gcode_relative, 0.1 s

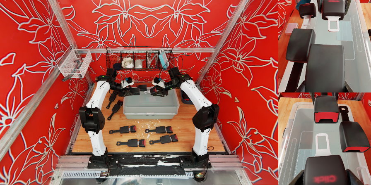R 406 -46 264, 6 81 -59, 100 -2 8, 54. L 409 123 261, 12 -81 -57, -99 -10 -7, 49. Camera -129 66 887, 65 0 -76, 0 -100 0

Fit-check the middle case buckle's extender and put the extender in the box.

T1 G91 G1 X-6.7 Y-10.5 Z1.6 A-0.2 B0.2 C-0.8 S12.8
T2 G91 G1 X-4.1 Y-6.2 Z7.2 A0.1 B-0.4 C0.0 S5.5
